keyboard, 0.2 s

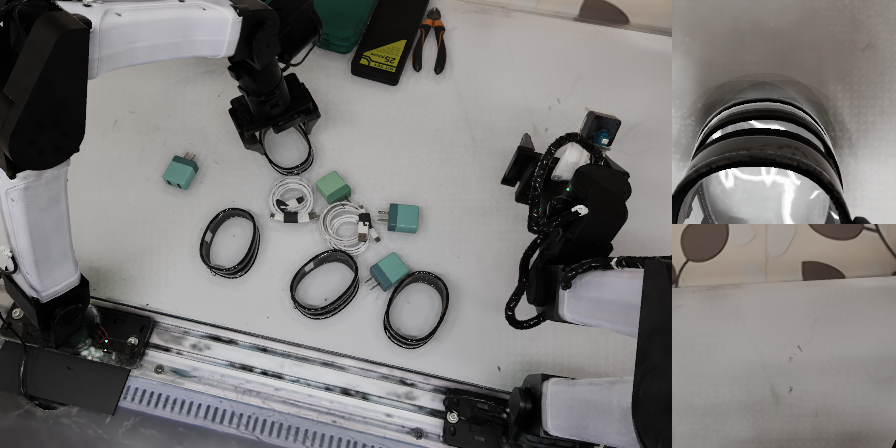R 307 591 389, 26 26 93, 96 3 -28, 93. L -85 657 460, 11 99 4, 90 -11 42, 71. Camera 698, 0 90 43, 100 0 0

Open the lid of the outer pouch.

L> a4 r5 s2 i3 l8 x7
